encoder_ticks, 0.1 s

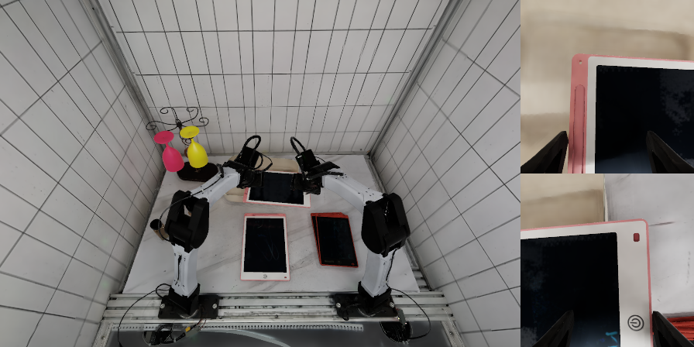R joints 25 111 90 -44 7 33, 430 -130 124, 42 6 -91, -15 -98 -13, 71. L joints -26 117 96 -39 -4 -24, 463 85 125, 47 -18 -86, -9 -98 16, 71. Camera -119 51 892, 63 0 -77, -1 -100 -1
2328,3308,3066,1546,2131,2429,71,1749,3376,3135,1609,2005,1775,71

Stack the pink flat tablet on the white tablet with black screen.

2340,3274,3007,1675,2047,2415,71,1716,3347,3072,1711,2073,1766,70
